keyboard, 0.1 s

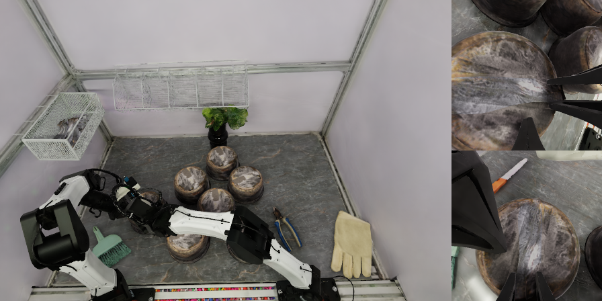R -306 790 384, -47 70 54, 72 -5 70, 22. L -359 796 389, 64 77 5, 58 -43 -69, 0. Camera 893, -2 76 65, 100 2 0

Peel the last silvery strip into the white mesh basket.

R> r2 x7
